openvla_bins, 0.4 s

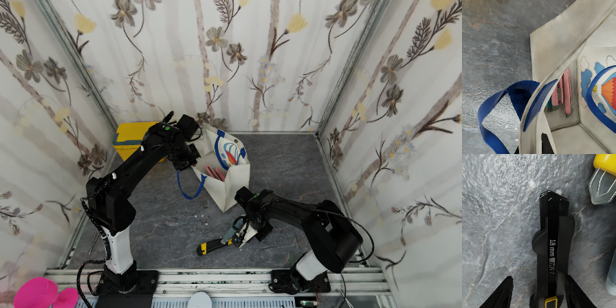R 102 315 857, 3 67 75, -62 -57 54, 52. L -157 45 852, 13 44 89, 87 -49 11, 12. Camera 892, 1 -63 -78

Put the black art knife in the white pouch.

127 127 129 128 127 128 136 128 128 128 128 128 128 0
